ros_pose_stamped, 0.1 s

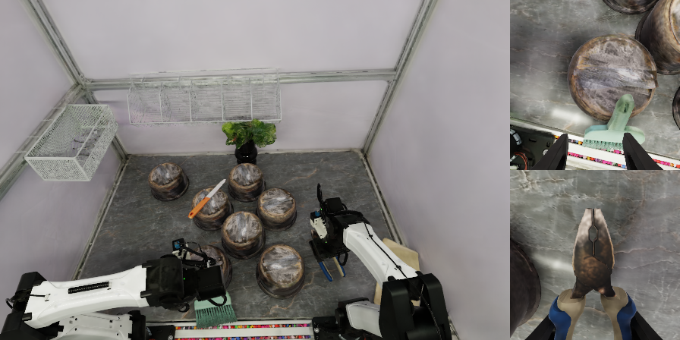R 213 -273 58, 14 6 -99, 27 -96 -1, 62. L 111 134 154, 43 7 -90, 22 -98 3, 52. Camera -135 -46 893, 66 -1 -76, -5 -100 -2
right_pose: {position: {x: 0.2133, y: -0.2734, z: 0.0583}, orientation: {x: -0.988, y: -0.137, z: -0.075, w: 0.018}}
right_gripper: {position: 0.0625}
left_pose: {position: {x: 0.1106, y: 0.1341, z: 0.1538}, orientation: {x: -0.969, y: -0.109, z: -0.222, w: 0.010}}
left_gripper: {position: 0.0518}

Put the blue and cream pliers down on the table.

right_pose: {position: {x: 0.2266, y: -0.2684, z: 0.0438}, orientation: {x: -0.984, y: -0.141, z: -0.102, w: 0.029}}
right_gripper: {position: 0.0213}
left_pose: {position: {x: 0.1090, y: 0.1190, z: 0.1476}, orientation: {x: -0.955, y: -0.098, z: -0.281, w: 0.015}}
